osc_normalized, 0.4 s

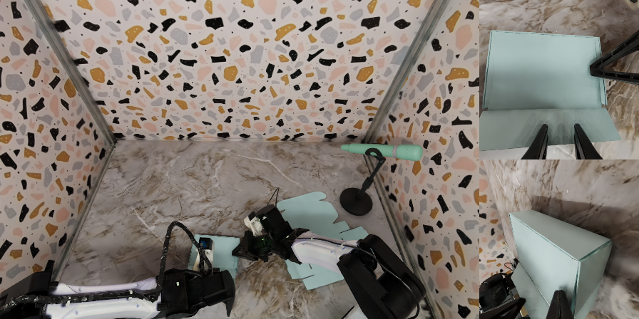R 224 -6 53, 1 77 -63, -3 -63 -77, 0. L 153 59 80, 57 -17 -80, -9 -99 14, 24. Camera -74 -29 859, 65 2 -76, 2 -100 -1

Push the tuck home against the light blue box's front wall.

[0.000, 0.000, 0.000, 0.000, 0.000, 0.000, 1.00, -0.015, 0.006, -0.011, 0.008, 0.012, -0.008, 0.49]
